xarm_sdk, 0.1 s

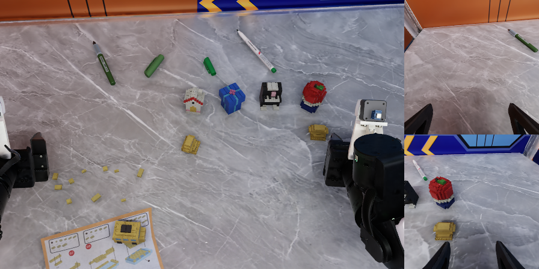R 397 -250 48, 89 -11 -44, -10 -99 5, 54. L 385 317 64, 88 14 -45, 11 -99 -10, 92. Camera -13 17 703, 54 -2 -84, -1 -100 2
right.set_servo_cartesian([396.5, -250.3, 48.2, 173.5, -63.4, 0.1])
right.set_gripper_position(502)
left.set_servo_cartesian([385.1, 317.0, 64.3, -167.5, -62.2, -5.0])
left.set_gripper_position(850)

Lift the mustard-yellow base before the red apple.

right.set_servo_cartesian([408.3, -235.3, 52.9, 177.7, -65.8, -4.6])
right.set_gripper_position(431)
left.set_servo_cartesian([385.2, 317.0, 64.4, -167.5, -62.2, -5.0])
